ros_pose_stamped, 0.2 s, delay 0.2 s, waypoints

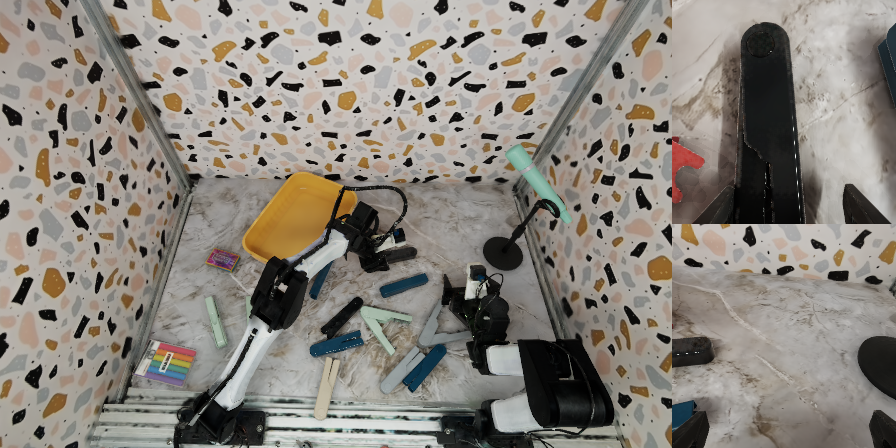R 356 -299 100, 96 2 -28, 4 -100 8, 94. L 452 -91 29, 9 -60 -80, -98 -19 3, 60. Camera -90 33 986, 57 2 -82, 2 -100 -1
right_pose: {position: {x: 0.3562, y: -0.2991, z: 0.0996}, orientation: {x: 0.800, y: 0.042, z: 0.599, w: 0.022}}
right_gripper: {position: 0.0938}
left_pose: {position: {x: 0.4516, y: -0.0910, z: 0.0285}, orientation: {x: 0.734, y: -0.600, z: 0.237, w: 0.212}}
left_gripper: {position: 0.0596}

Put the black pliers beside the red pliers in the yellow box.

left_pose: {position: {x: 0.4569, y: -0.0922, z: 0.0315}, orientation: {x: 0.736, y: -0.598, z: 0.243, w: 0.205}}
left_gripper: {position: 0.0163}
